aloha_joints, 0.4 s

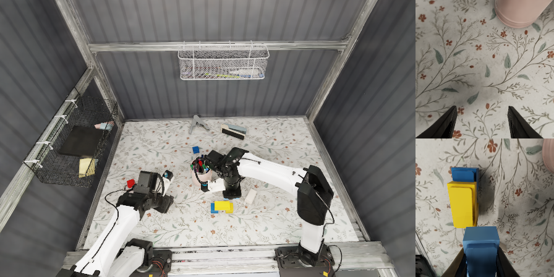R joints 51 108 90 -73 1 -39, 217 -33 105, -2 -4 -100, 100 1 -2, 31. L joints -12 53 32 -41 7 16, 215 239 83, 42 -22 -88, -48 -88 -1, 59. Camera -128 60 889, 63 -1 -77, -3 -100 -1
[-0.203, 0.928, 0.565, -0.718, 0.127, 0.272, 0.64, 0.889, 1.894, 1.571, -1.276, 0.023, -0.676, 0.34]

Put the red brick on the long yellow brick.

[0.097, 0.875, 0.470, -0.501, 0.162, 0.226, 0.65, 0.944, 1.858, 1.487, -1.198, 0.021, -0.577, 0.19]
